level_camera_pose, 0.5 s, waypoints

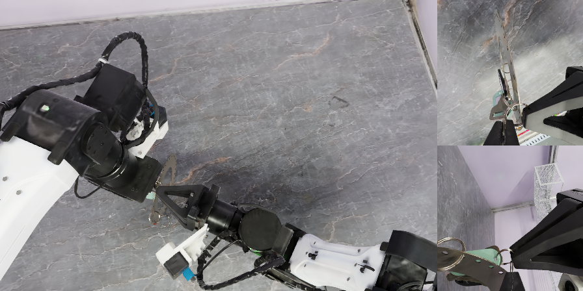R -96 579 114, -91 0 41, 8 -98 19, 2. L -129 564 123, 18 98 -7, 90 -20 -39, 2. Camera 741, 0 94 33, 100 0 0
R476645279409500541508402519002 L468641281518598493590480461002

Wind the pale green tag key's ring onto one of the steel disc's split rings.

R476647278409501541507402520000 L468641281519598494590480461000
